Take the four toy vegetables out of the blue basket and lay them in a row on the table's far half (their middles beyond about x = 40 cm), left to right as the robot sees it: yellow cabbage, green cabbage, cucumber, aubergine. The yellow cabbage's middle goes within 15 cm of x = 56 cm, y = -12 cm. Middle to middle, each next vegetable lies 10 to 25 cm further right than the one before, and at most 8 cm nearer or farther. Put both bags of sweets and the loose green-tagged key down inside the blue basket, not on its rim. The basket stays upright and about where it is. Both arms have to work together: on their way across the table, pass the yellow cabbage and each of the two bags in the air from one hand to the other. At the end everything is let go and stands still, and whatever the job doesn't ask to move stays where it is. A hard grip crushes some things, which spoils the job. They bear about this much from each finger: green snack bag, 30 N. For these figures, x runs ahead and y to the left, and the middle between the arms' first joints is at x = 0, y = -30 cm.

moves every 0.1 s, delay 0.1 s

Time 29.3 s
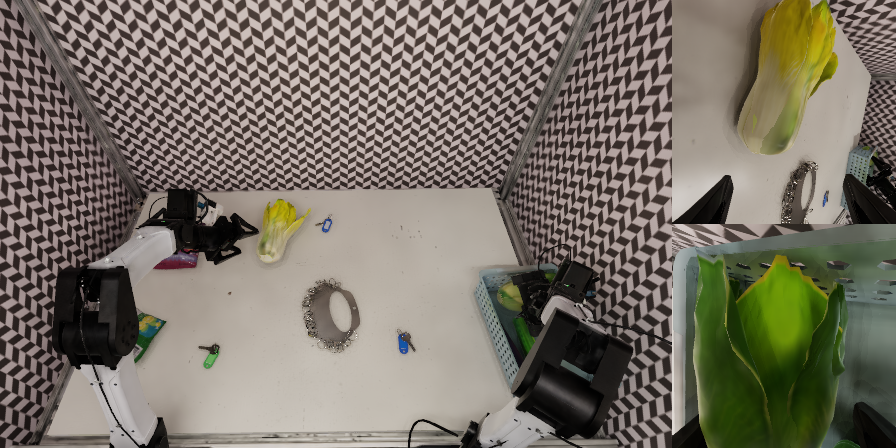C550 R611711364516581557527552419092 L440695397563566541565426519082

R498506499 L498490496
R498506498497500500500 L498491496
R498506498497500500500 L499491497
R498506498497500500500 L498491497
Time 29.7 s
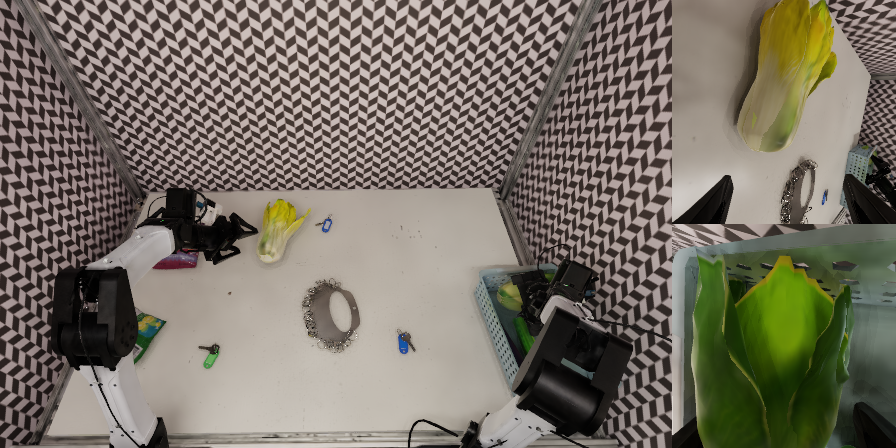C550 R611711365516580557527552419092 L440695397563566540565426519082

R499506498497500500500 L499491498
R499503499 L499493498
R499496504 L500497499
R499494505503498499500
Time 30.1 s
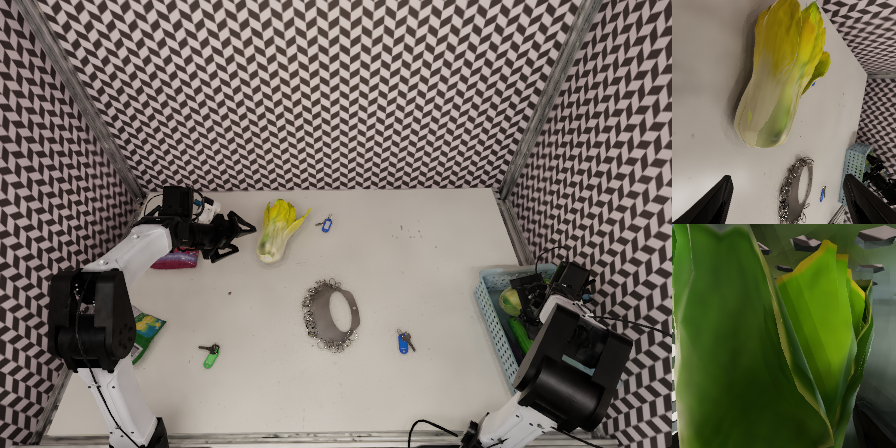C550 R611714363516584553525548416092 L439692396564565541564426518082

R499494505503498500500 L500502499
R499494505503498500500 L500502500
R499494505503498500500 L500502500
R500494505503498499500
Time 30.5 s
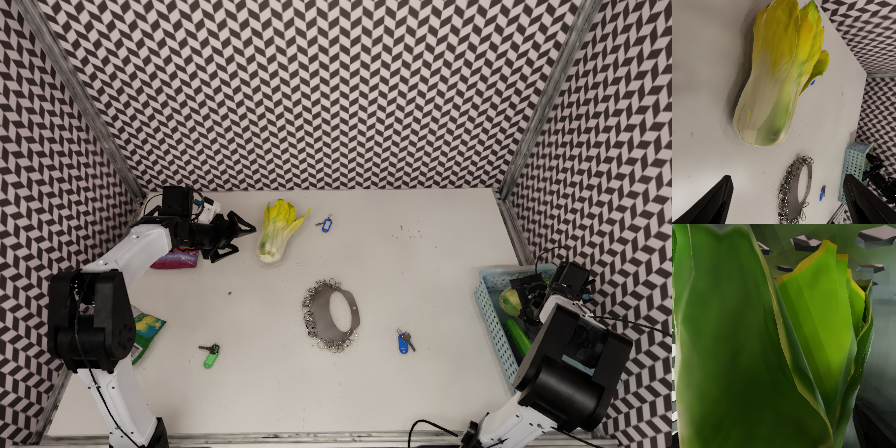C550 R611714363516584553525548416092 L439692396564565540564425518082

R500494505
R501495504
R501495503
R501495503
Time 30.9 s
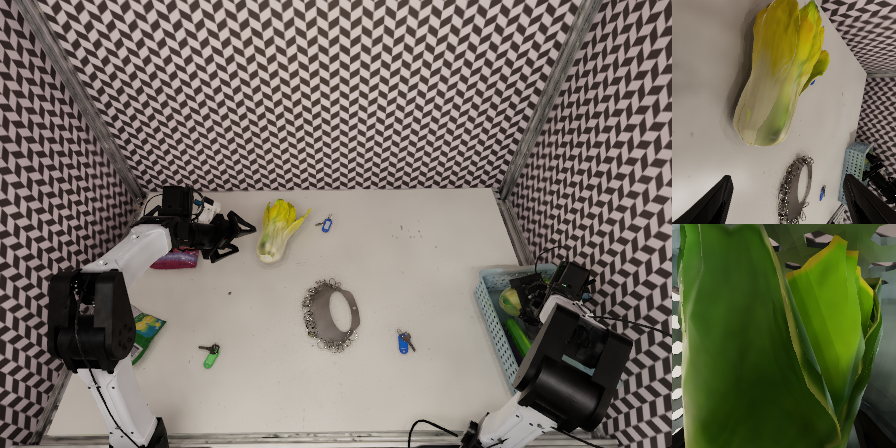C550 R610714363515583554526549417092 L439692396564565540564425518082

R501496502
R501497501
R501497501
hold
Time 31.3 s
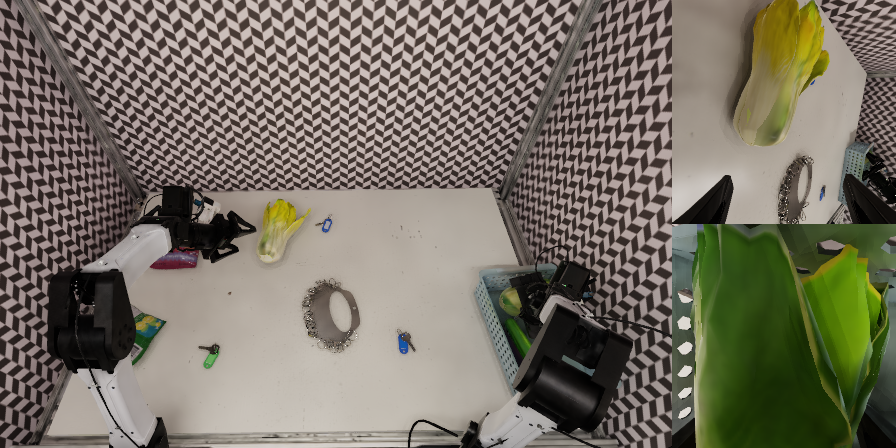C550 R610713364516582555527550418092 L439692396564565540564425518082

hold
hold
hold
R500500500499501500460
R500499500499501500460
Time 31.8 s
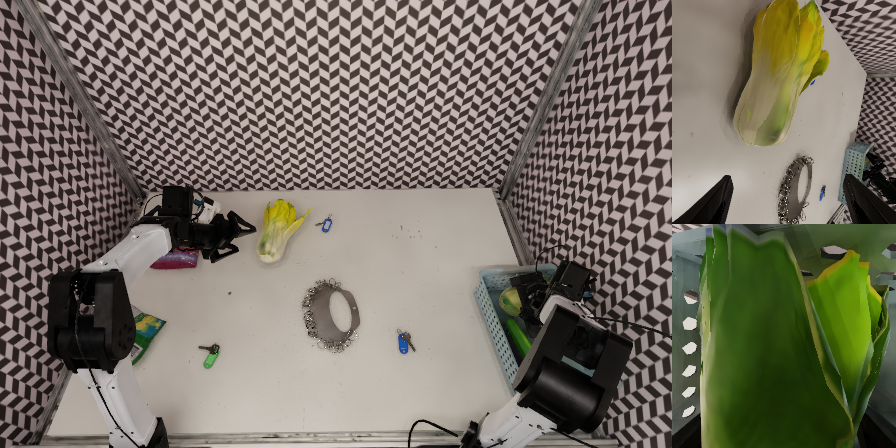C550 R610713364516582555527550418083 L439692396564565540564425518082

R501500499499501500477
R502501497499501500481
R502501498499501500481
R502501498499501500481
hold
R501501499
R500486497 L495496496
R500471495 L489491492
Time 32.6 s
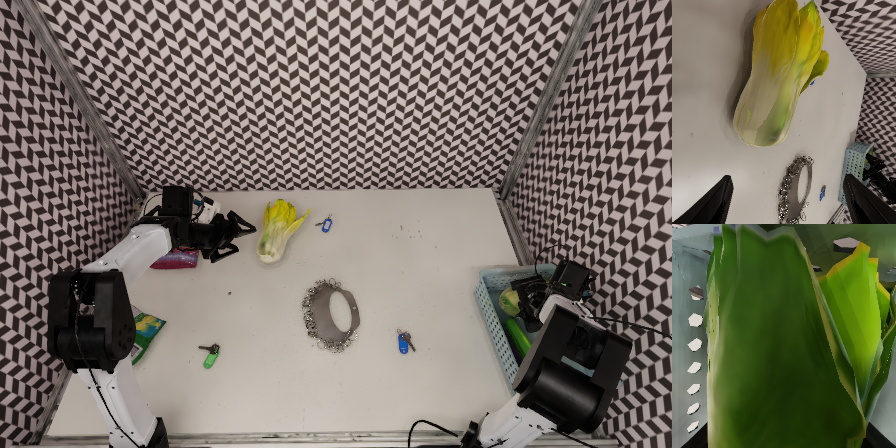C550 R610713364515582555527550418071 L439692396564565540564425518082

R499462495 L486488489
R496454498 L484487485500500504500
R492455498 L486487481500501507500
R488458496 L486490479499501510500
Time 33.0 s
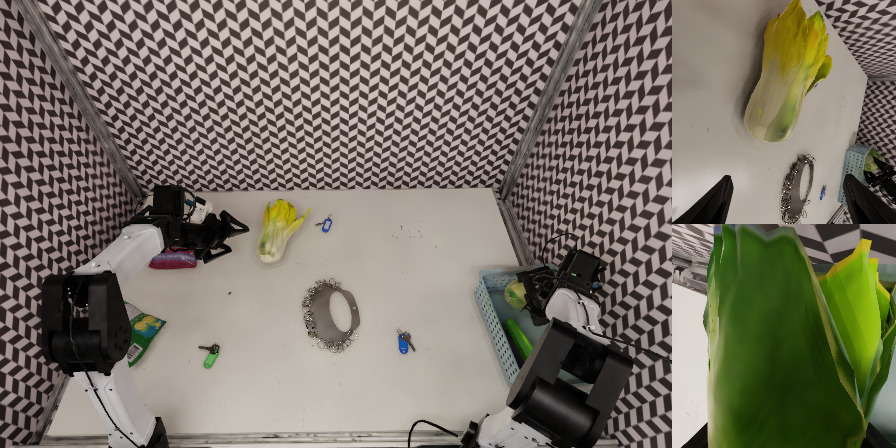C550 R610701363516582555528550418071 L435690395563566541565426519082

R477466501499494502490 L482496476498500513500
R467473507498488502490 L477502474497500515500
R467484509498487502490 L479504476497500513500
R465492512498485502490 L480505477497500513500
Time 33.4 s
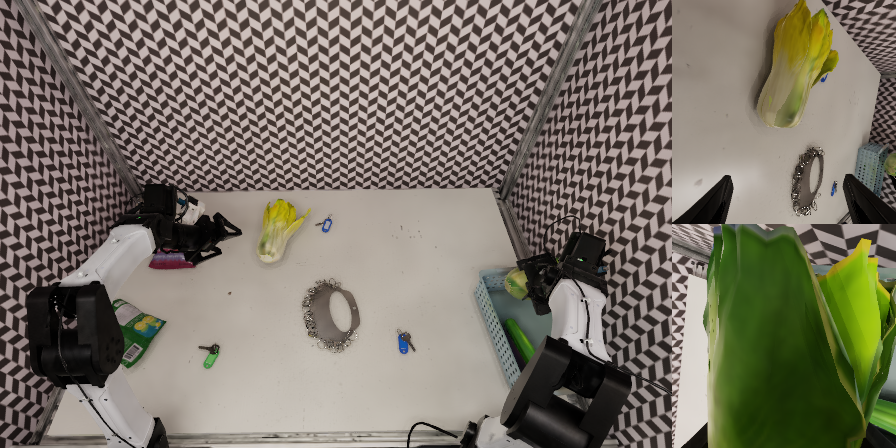C550 R604689364514582556532549419071 L430687390556572542572433519082

R462496515499484502490 L481505477497499513500
R457497520501482501490 L481504477497499513500
R455498523502481501490 L479502477497499513500
R456499524502481501490 L478502478497499513500
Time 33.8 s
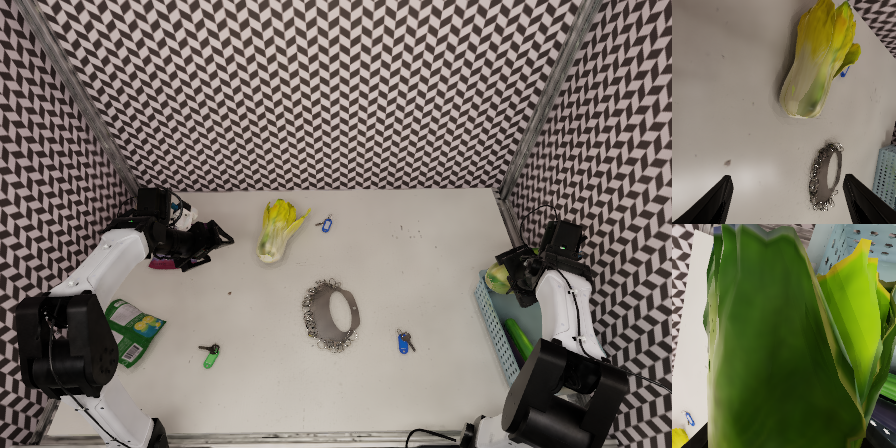C550 R593688368505584554544547423071 L426688385548578541578441520082

R457500525501481501490 L478503477497499514500
R470501520501486502490 L484504480497500511500
R470503519501486502490 L484504480497500511500
R467504520501486502490 L483504480497500511500
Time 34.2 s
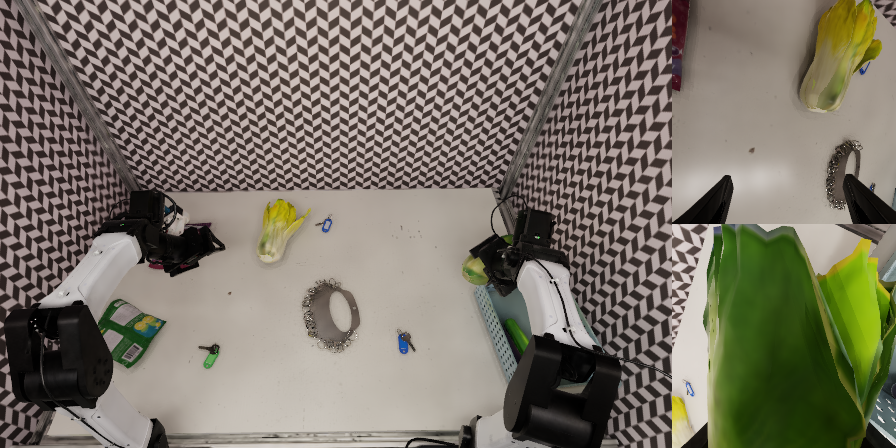C550 R580688373496584555556547432071 L421688381539583541584450522082

R459503524501483502490 L480504477496499512500
R466503520501486502490 L484502481497499510500
R467502520501486502490 L484502481497499510500
R466503520501485502490 L483503480497500511500
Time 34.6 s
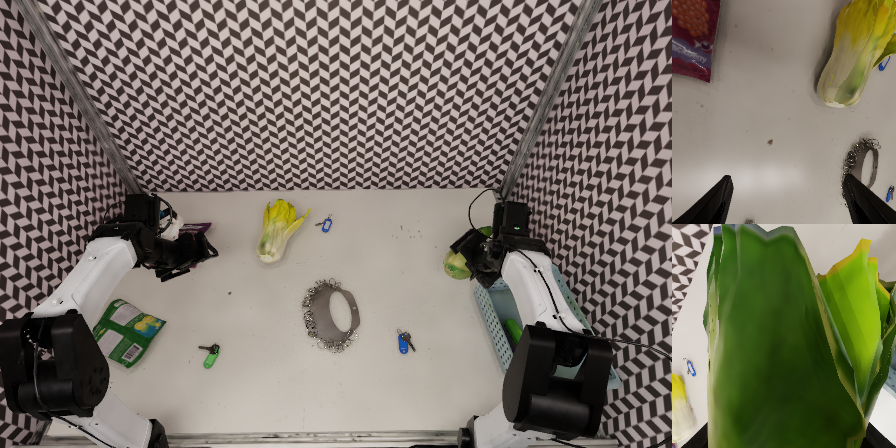C550 R570688378489584553564547440071 L417688377531586540588457523082

R459503524501483502490 L480504477496499512500
R466503519501486502490 L484503481497500510500
R465504517501485502490 L484502481497500511500
R464503518501485502490 L483503480497500511500
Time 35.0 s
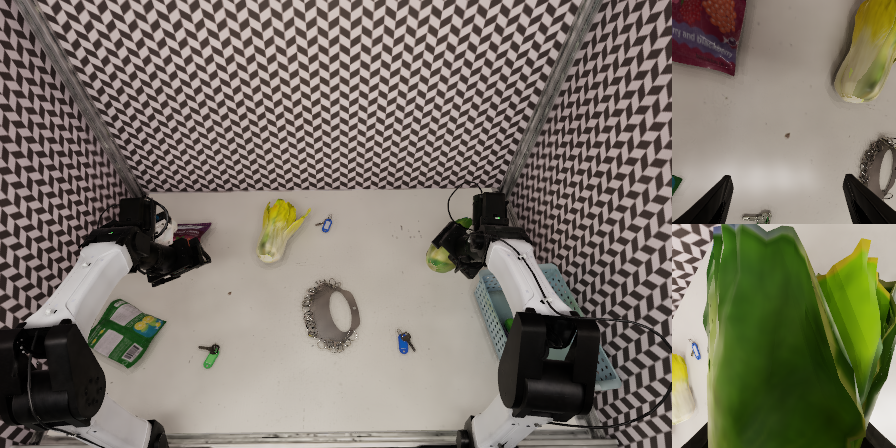C550 R560689383482584551572547449071 L413689373524589539591465524082

R458504523501483502490 L480503477496499513500
R465504518501486503490 L484503480497499510500
R464505517500485503490 L483502480497499510500
R463505517500484503490 L482503479496499511500
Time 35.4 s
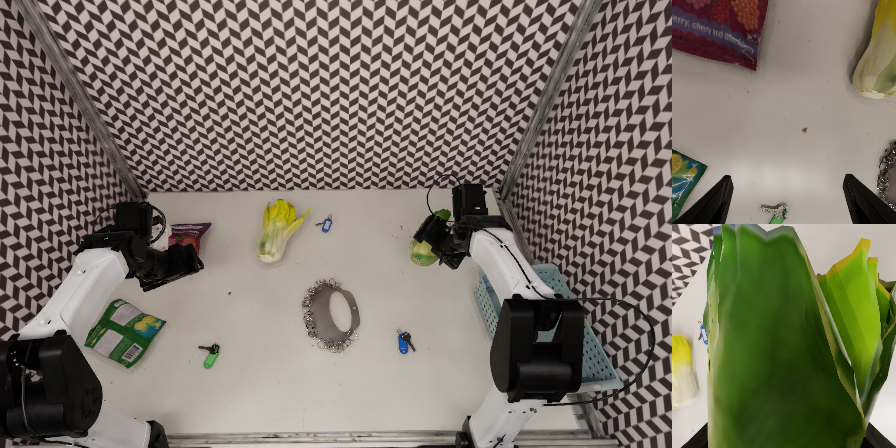C550 R550689389475584549578547459071 L409689369516591539593473524082

R457504522501482502490 L479503477496499513500
R464505515501485503490 L484503481496499510500
R463506513500485503490 L484503482496499510500
R463507515499484503490 L484503482496499510500
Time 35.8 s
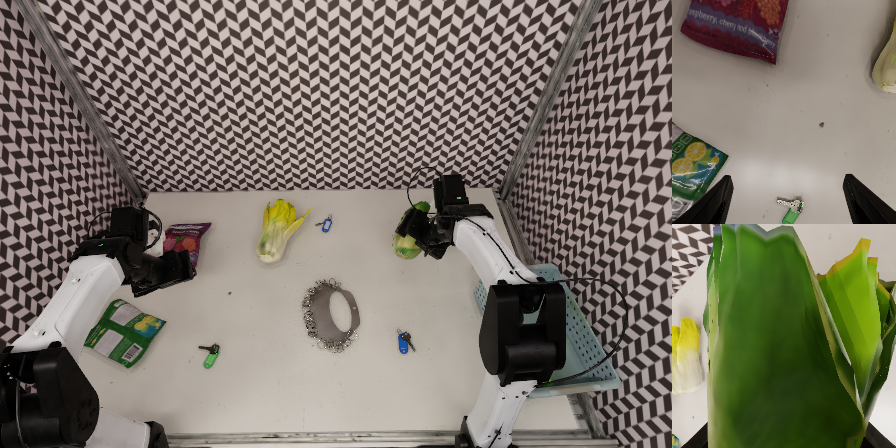C550 R538689394468583545583548471071 L405689365507592538595482526082

R456507521500482503490 L482504479496499511500
R464508515500485503490 L485502481497500509500
R463514510499484503490 L486501483497500509500
R463517511498483503490 L487502484497500509500
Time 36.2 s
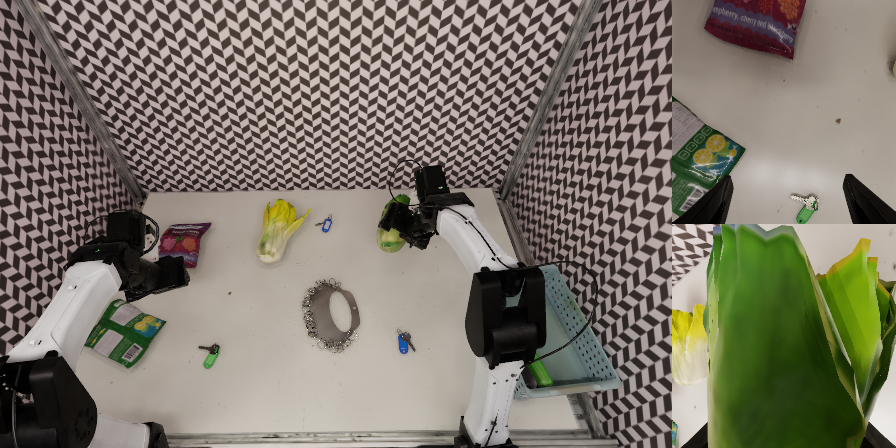C550 R530690399463583541586548481071 L401689362501593538596488526082

R458520517499481503490 L486503483496499509500
R456528516499480503490 L487503483496499508500
R457533511499479503490 L487502485497499507500
R462534508499481504490 L489502486497499507500
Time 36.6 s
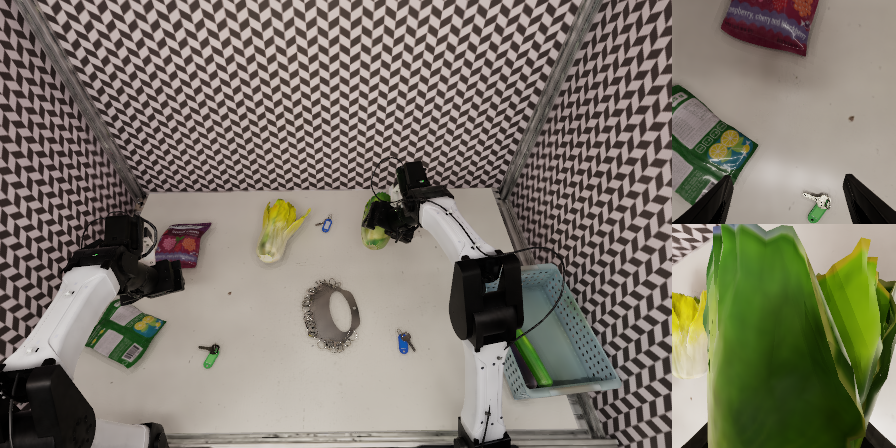C550 R519695405457583535588548494071 L399689360496593537596494527082

R474524505499486504490 L491503488497499506500
R480522504499488504490 L493502490497500504500
R482519504500490504490 L495502491497500503500
R482521504500490504490 L496502492497500503500
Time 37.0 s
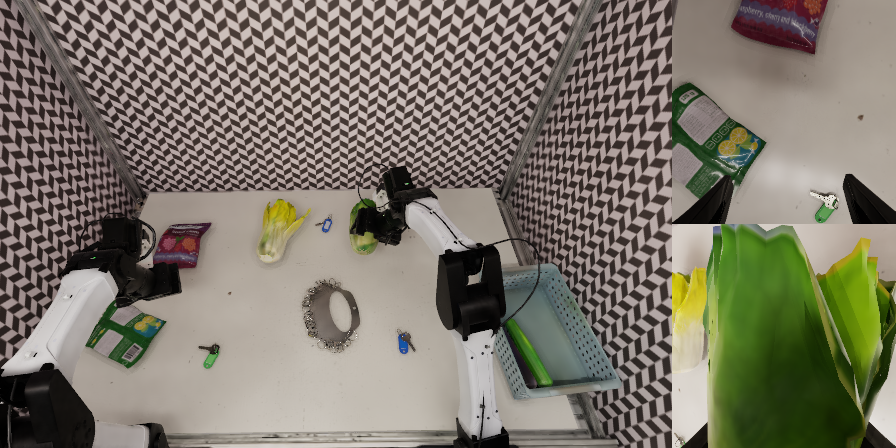C550 R513702406453583529588548504071 L397689358493593537596497527082

R483521502500491504490 L497502492497500503500
R485521502500493504490 L497502492497500503500
R487517502501495504490 L497502493497500502500
R488516503501496504490 L499501494
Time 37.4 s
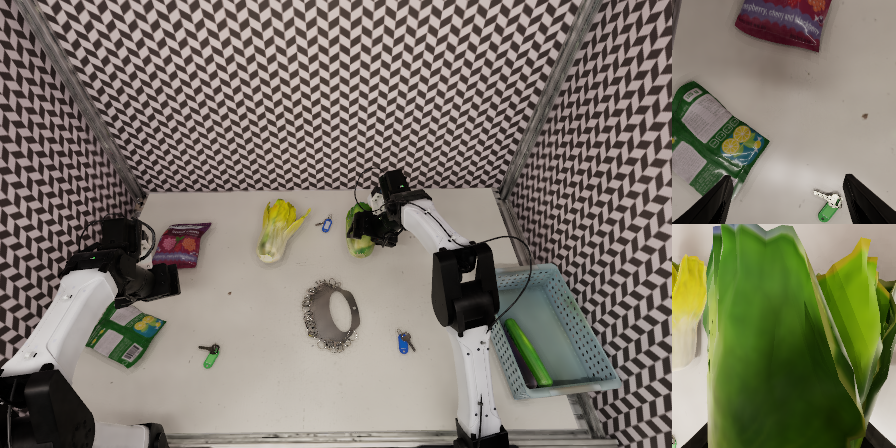C550 R511706407452584526587548508071 L396689357491593535596499527082

R489519501500496504490 L499501497
R490523499498496504490
R491527497497496503490
R491526496497496503490
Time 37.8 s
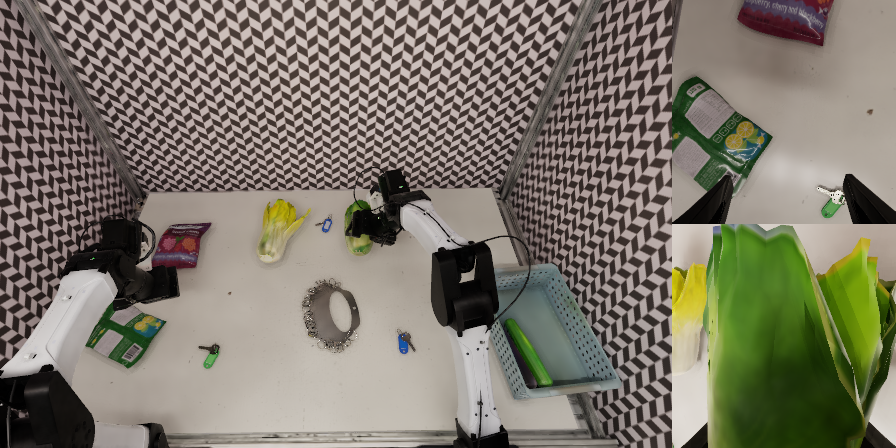C550 R511706409451582529587548510071 L396690356490594534596500527082

R491523495497496503490
R491519496498496503490
R491517496498496504490
R491517496498497504490
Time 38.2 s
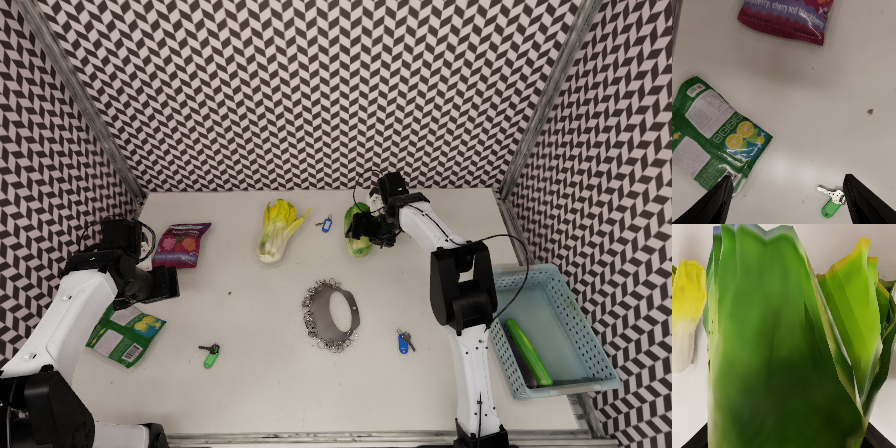C550 R510708409451583528587548510071 L396690356490594534596500527082

R491518495497497503490
R493516495497497503490
R495510497498498502490
R497503499
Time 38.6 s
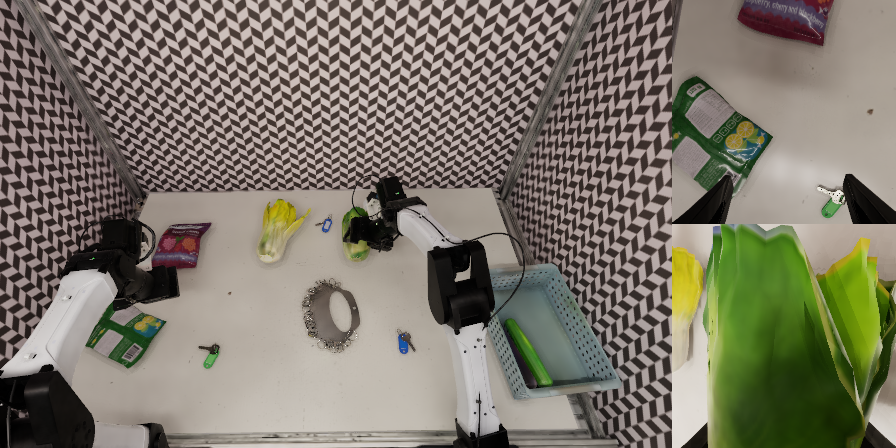C550 R509713407449582525586550510071 L396690356490594534596500527082

R499497501
R500498500
hold
hold
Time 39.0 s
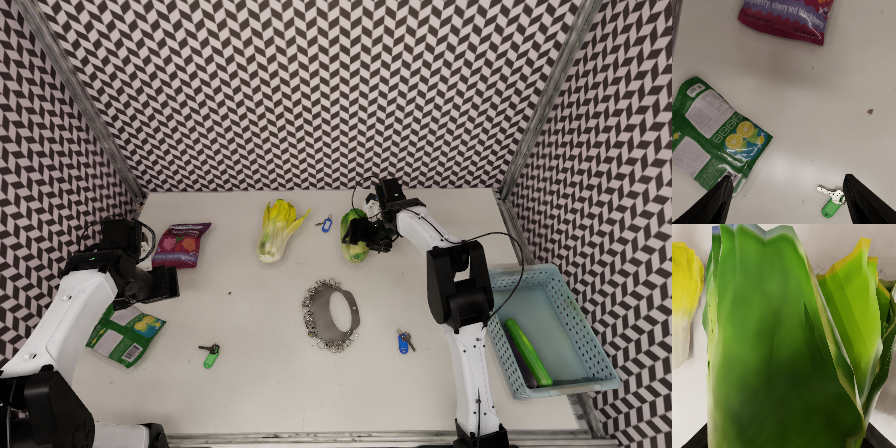C550 R508713407448582525585551511071 L396690356490594534596500527082

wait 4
R501499500500500500520
R501498500500500500520
R501498500500500500516
hold
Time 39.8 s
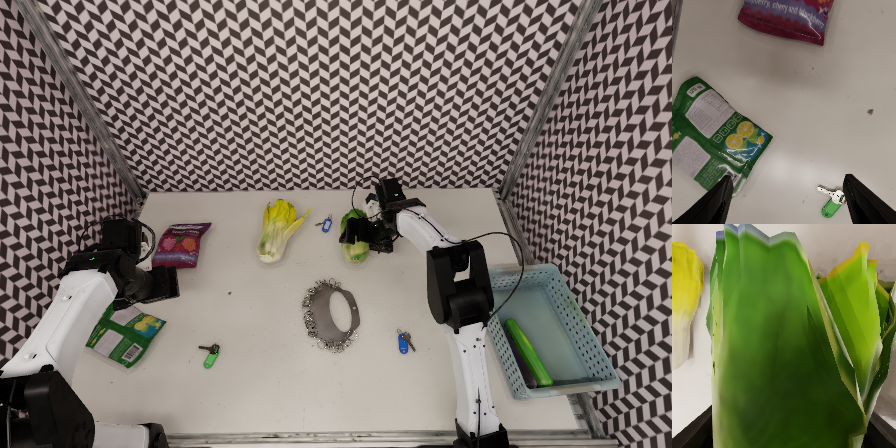C550 R508713407448582525585551511089 L396690356490594534596500527082

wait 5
R508486496 L499500501
R516474492 L498500501
R520465489 L497500502
R522452490503500499500 L497500503
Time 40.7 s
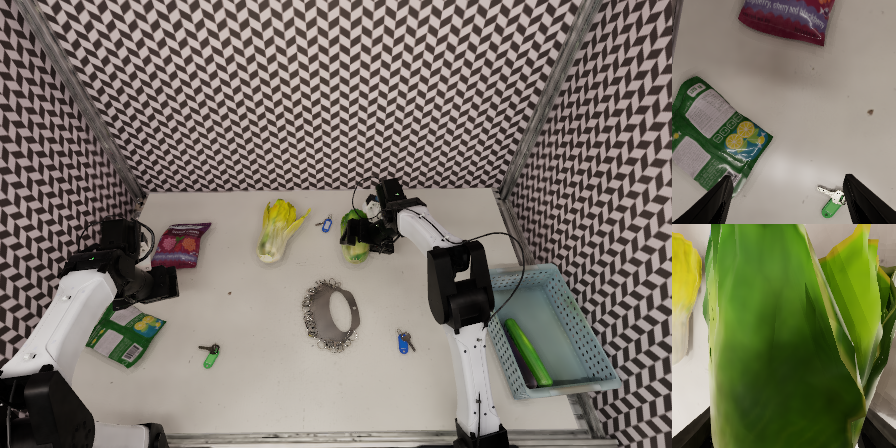C550 R509712406448582523585551511089 L396690356490594534596500528082

R522447491504501498500 L498499503
R519447489504500498500 L497499504
R513460492503500498500 L498499504
R504461489505501496500 L497499505500500500500
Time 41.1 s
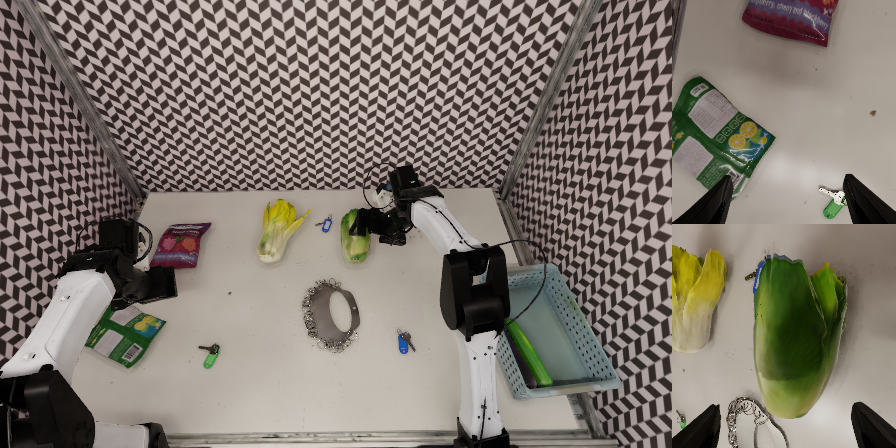C550 R515698403448582525585550512089 L395690356490594534596500528082

R496461485506501494500 L497498505
R492461483507502493500 L497498506
R482475477506502493500 L496497507
R475492473505503493500 L496496507
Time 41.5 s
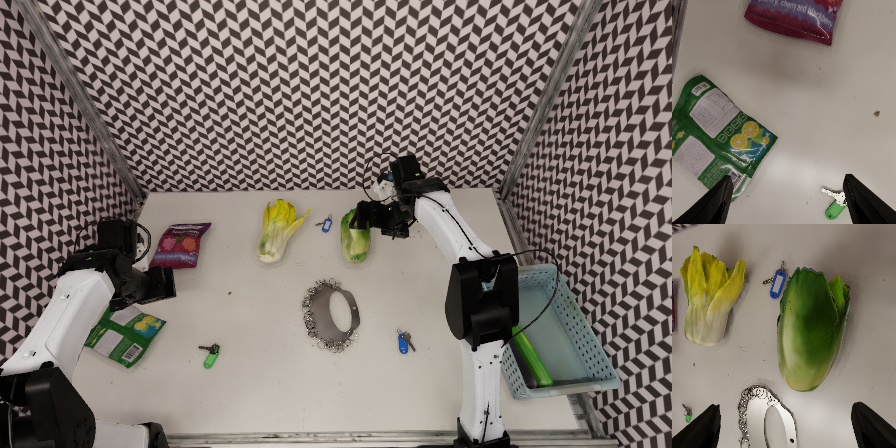C550 R513687400451582530587546516089 L394690356490594533596500529082

R472506472504504493500 L496496507
R480506484504505495500 L497495507502500501500
R480501489507506496500 L497495507
R479497490509506496500 L497496508
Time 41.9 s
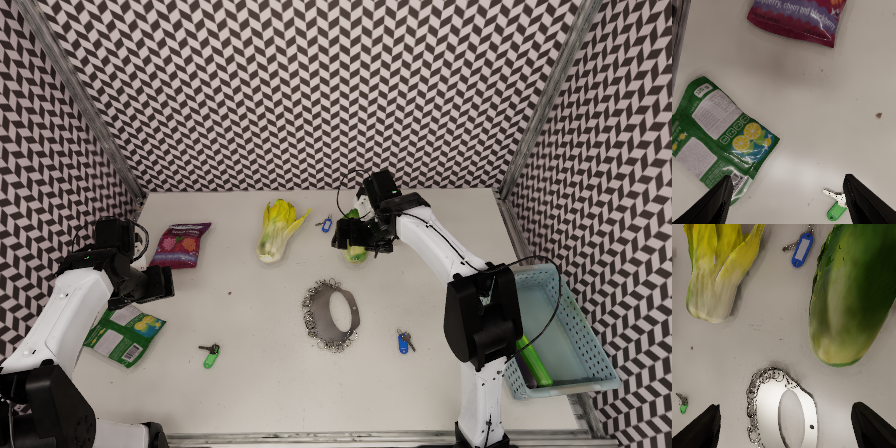C550 R503689388455585528589541519089 L393690356490594533596500529082

R475498485510507495500 L496496508
R478495490509506497500 L496496507
R476496490509506497500 L496496507
R478497490509507497500 L496495507
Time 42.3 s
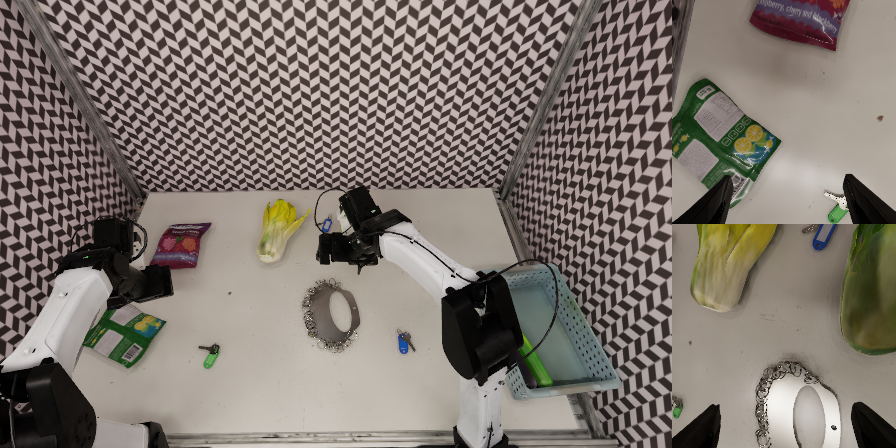C550 R494691381459585532591536522089 L392690357490594533596500530082

R475500486510507496500 L496495508
R480497489509506497500 L497496508501500500500
R478496489509506498500 L497496507
R478495489509507498500 L496496507
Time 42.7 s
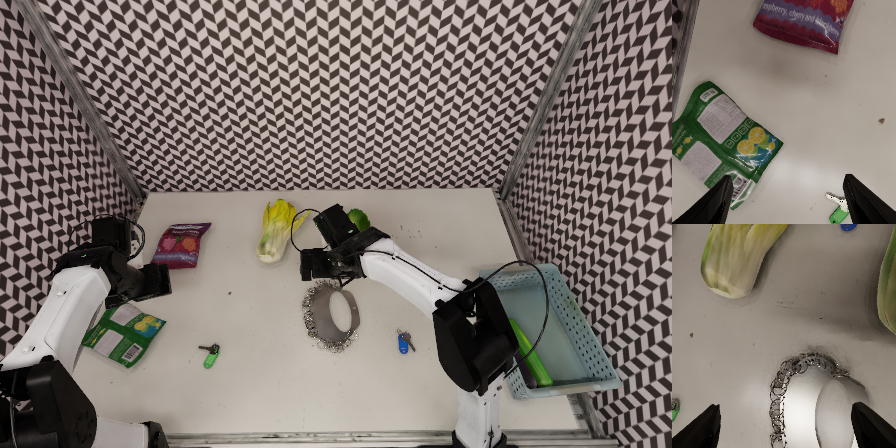C550 R485694374462586535592531524089 L391690358489594534595500530082

R475497486510508497500 L495496507
R480496489509507498500 L496496507
R479498488509507498500 L497497507
R479500489508508497500 L497497507
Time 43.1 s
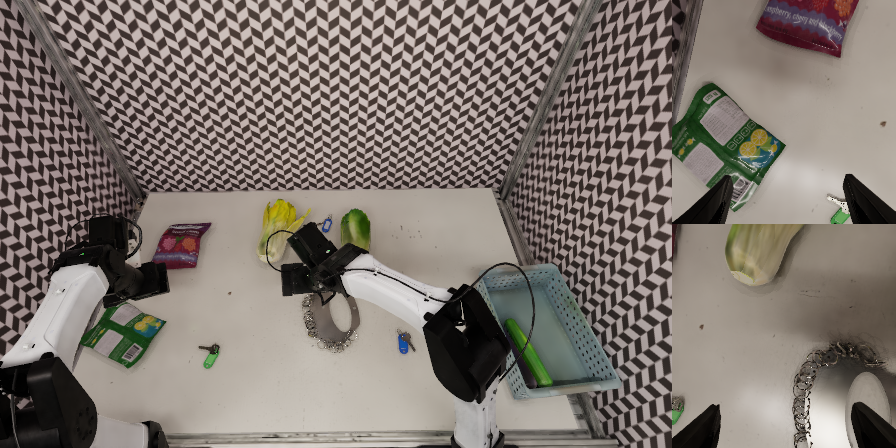C550 R476695367465585540593527525089 L390690358489594534595500531082

R476502486509508497500 L496496507500500501500
R480503489507507497500 L497496506
R477507490507507497500 L497496506
R476510491507508496500 L497497505
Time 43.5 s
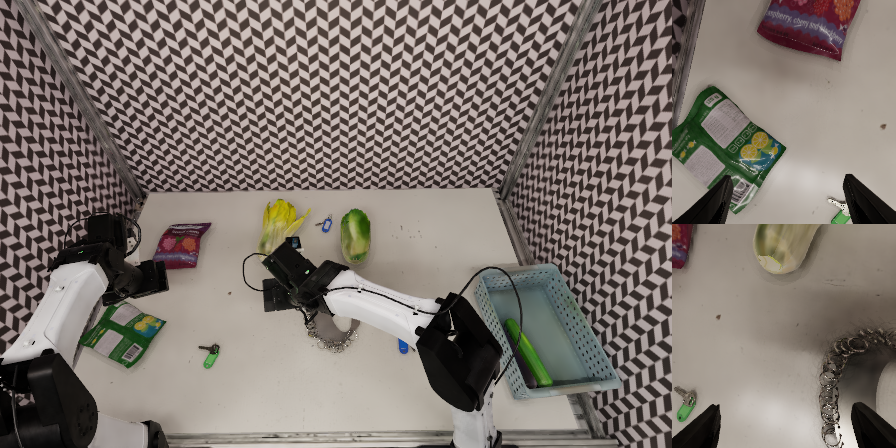C550 R468695359467583544594523527089 L389689359489594534595500531082

R471510489508508495500 L496497505
R476505491508507497500 L496497505
R476504489508507497500 L496497505
R478506490508508496500 L497497505
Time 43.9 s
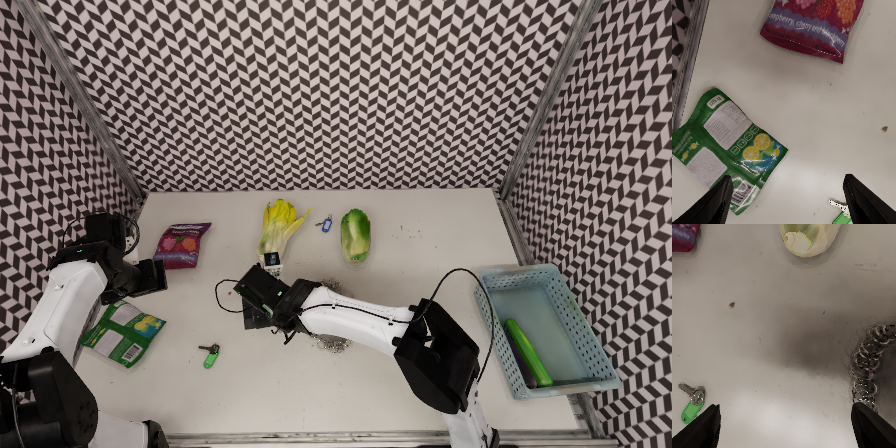C550 R458698352470583548594518527089 L388689360489593534595500531082

R473507488508508495500 L496497505500500500500
R480508490507508495500 L497498504
R480509487507507495500 L497498504
R481509487508508495500 L497498505
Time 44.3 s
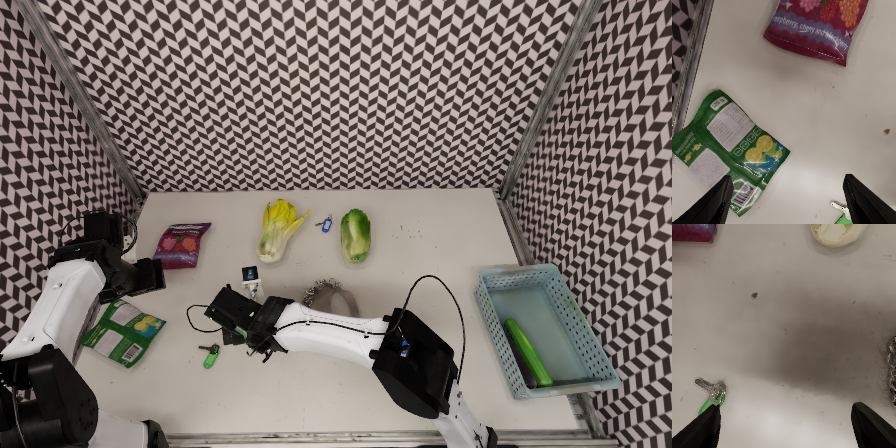C550 R449700345473581552595514527089 L387689360489593534595500532082

R475509485509508495500 L497498505
R481509488507507495500 L497497505
R482510486507507494500 L497497505
R482509488508507494500 L497497506
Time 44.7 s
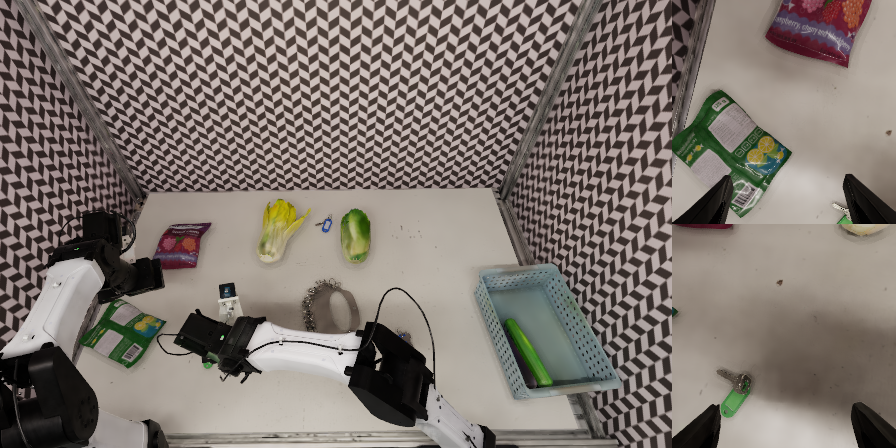C550 R439702338475580555596510527089 L386689360488593534595500532082

R479509487509507494500 L497497506
R485511488508507494500 L497497505
R490511488507506493500 L498497504500500500500
R495509493507506493500 L498497504
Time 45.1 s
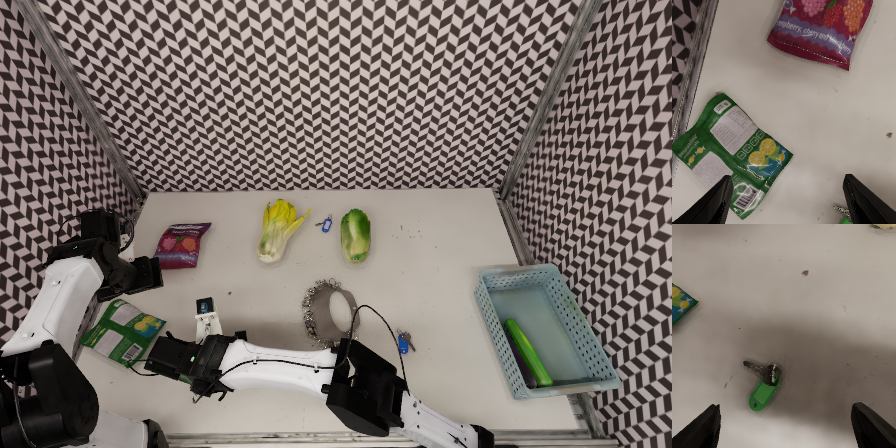C550 R430704332478578559596507527089 L386689361488593534595500532082

R496507497507506494500 L498498504
R498507498507506495500 L498498504
R500508498506506495500 L498498504
R501508499506505495500 L499498504
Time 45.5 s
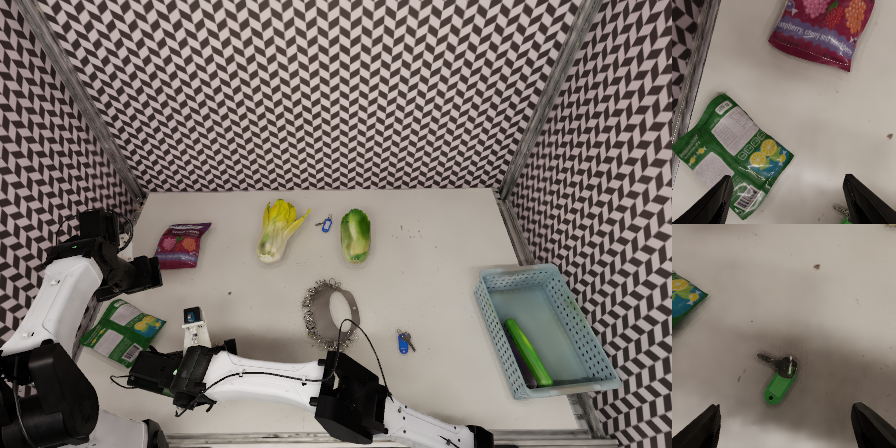C550 R426705329481577561597504525089 L385689361488593534595500532082

R501508500506505495500 L499498504
R501508500506504495500 L499498503
R501508500506504496500
R502508500506504496500
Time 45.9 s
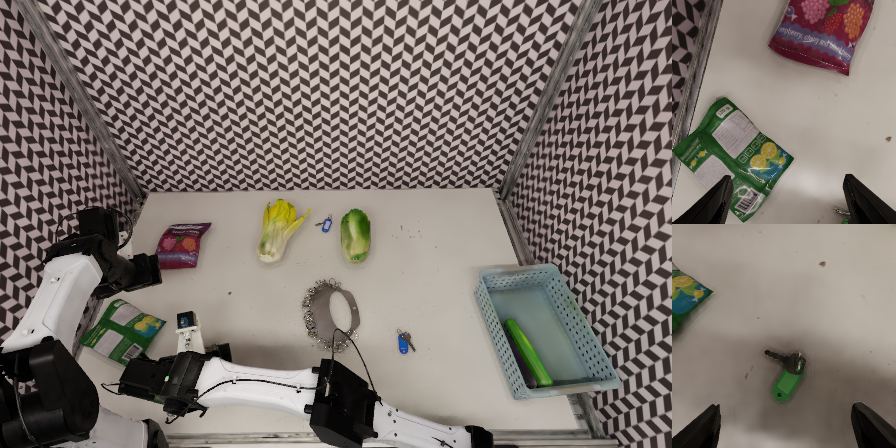C550 R424705327482576562597503525089 L385688363488593534595500532082

R504507501505504496500
R504506503505504497500
R506506504505504497500
R506506505505504497500
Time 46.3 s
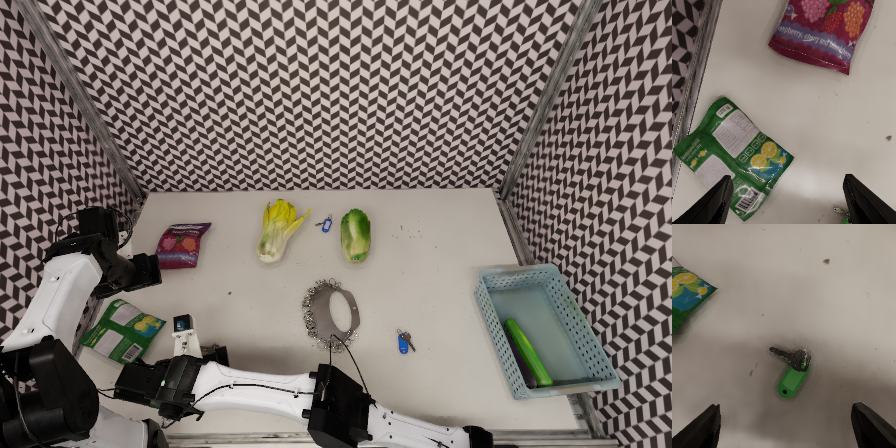C550 R423706326482576562597502525089 L385688362489593534595500532082

R505506505505504497500
R505505505505504497500
R504505504505503498500
R504503502504502498500
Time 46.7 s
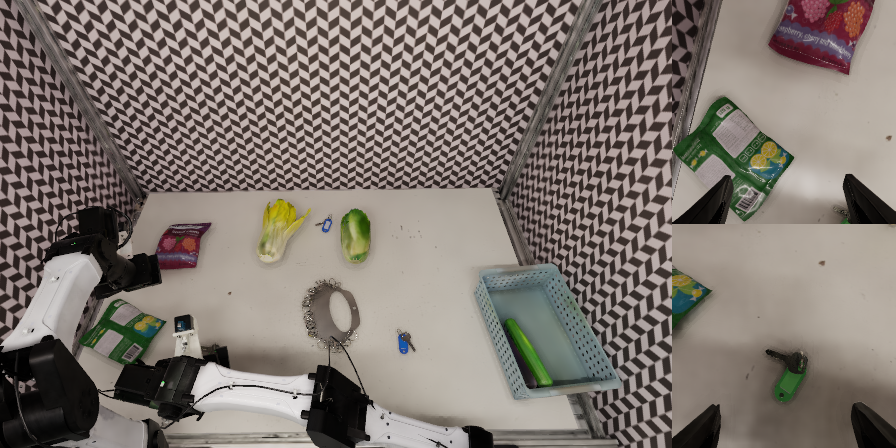C550 R423707327485575564597501523089 L385688362489593534595500532082

R503501501
hold
hold
hold
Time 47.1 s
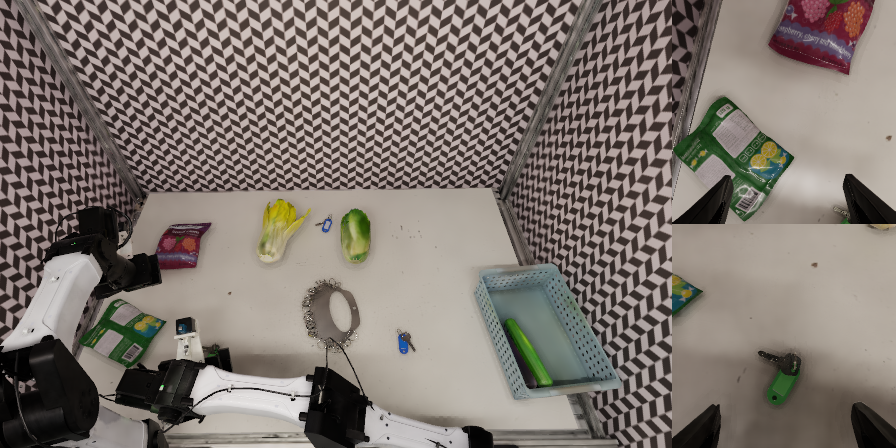C550 R425708327487573567598498521089 L385688362489593534595500532082

hold
R499497500
R498497500
R498496500
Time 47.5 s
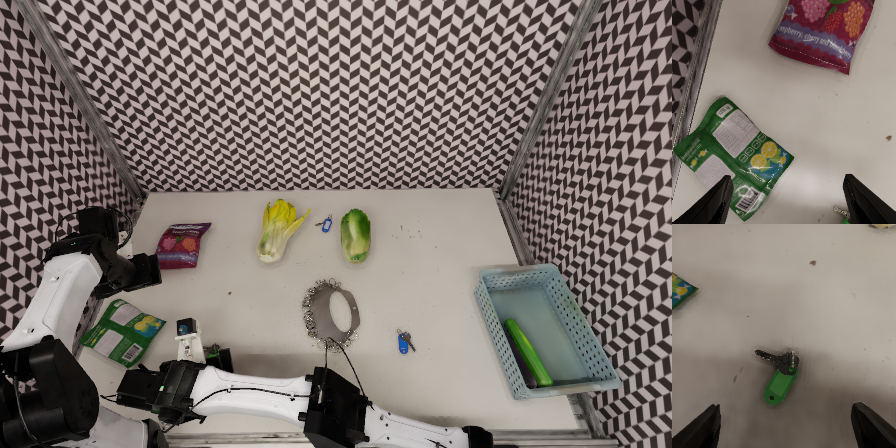C550 R425708327488574567598497521089 L385688362489593534595500532082

R495504505500501502460
R492513509500502502460
R491521511501502502474
R495531511500502499495
